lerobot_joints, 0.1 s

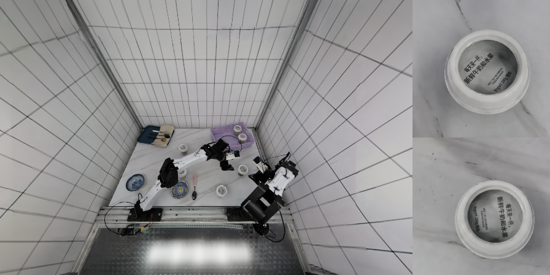R joints -50 74 57 -73 -42 -91, 211 -384 155, 50 44 -75, 64 -76 -2, 90. L joints -56 141 130 -40 27 28, 283 -252 130, -7 -73 -68, -100 8 2, 82. Camera -127 -78 901, 64 0 -77, 0 -100 0
{"right_j1.pos": -50.5, "right_j2.pos": 74.2, "right_j3.pos": 56.7, "right_j4.pos": -72.9, "right_j5.pos": -41.7, "right_j6.pos": -90.6, "right_grip.pos": 97, "left_j1.pos": -56.1, "left_j2.pos": 140.7, "left_j3.pos": 130.2, "left_j4.pos": -39.9, "left_j5.pos": 27.1, "left_j6.pos": 27.9, "left_grip.pos": 89}

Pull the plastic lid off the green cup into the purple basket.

{"right_j1.pos": -48.2, "right_j2.pos": 77.9, "right_j3.pos": 57.4, "right_j4.pos": -72.2, "right_j5.pos": -43.1, "right_j6.pos": -93.6, "right_grip.pos": 98, "left_j1.pos": -55.3, "left_j2.pos": 140.0, "left_j3.pos": 124.8, "left_j4.pos": -32.1, "left_j5.pos": 30.4, "left_j6.pos": 27.8, "left_grip.pos": 89}
